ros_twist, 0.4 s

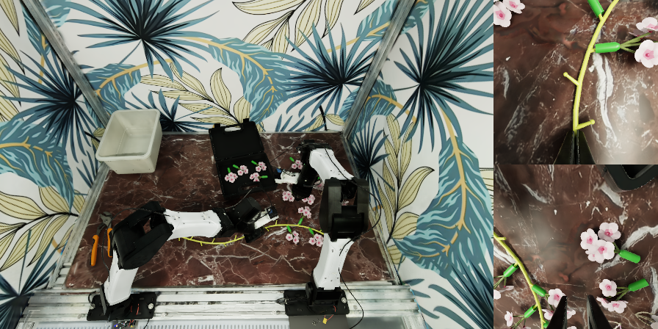R 350 -289 69, -10 10 -99, 89 -44 -13, 20. L 246 -147 14, 21 -58 -78, -95 -32 -1, 5. Camera -99 -74 880, 60 -2 -80, -2 -100 1

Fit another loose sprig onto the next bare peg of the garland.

right_twist: {linear: {x: 0.071, y: -0.011, z: 0.000}, angular: {x: -0.03, y: -0.15, z: 0.68}}
right_gripper: {position: 0.020}
left_twist: {linear: {x: 0.002, y: 0.002, z: 0.000}, angular: {x: 0.00, y: 0.01, z: 0.00}}
left_gripper: {position: 0.000}
